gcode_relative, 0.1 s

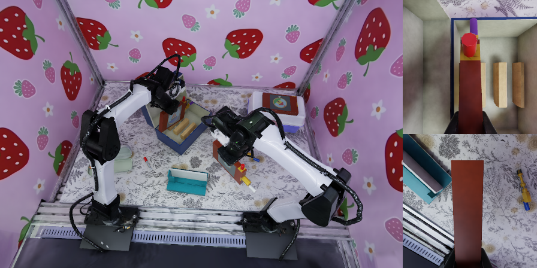R 174 -136 221, 16 9 -98, 64 -76 4, 20. L 440 101 159, 37 -23 -90, -58 -82 -3, 20. Camera -194 -42 911, 56 1 -83, 4 -100 1

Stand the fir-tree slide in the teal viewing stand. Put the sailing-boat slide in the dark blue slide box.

T1 G91 G1 X-1.5 Y11.3 Z0.4 A0.0 B-0.3 C4.0 S0.0
T2 G91 G1 X0.3 Y-0.2 Z-0.3 A0.0 B0.0 C0.0 S0.0
